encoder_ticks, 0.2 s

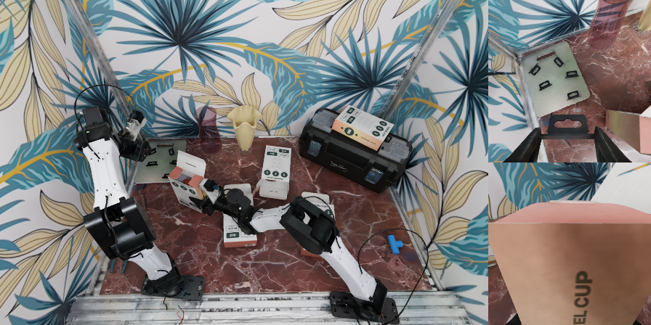R joints 59 142 86 56 -9 -3, 301 279 109, 36 93 -3, 93 -36 -1, 56. L joints 33 91 95 -61 25 40, 364 460 267, 62 -7 -79, -21 -97 -9, 51. Camera -135 55 883, 61 6 -79, 10 -100 0
2723,3662,3025,2689,1943,2019,56,2428,3082,3133,1349,2333,2509,51

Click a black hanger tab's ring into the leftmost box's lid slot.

2723,3662,3025,2689,1943,2019,54,2337,3086,3211,1133,2276,2516,41
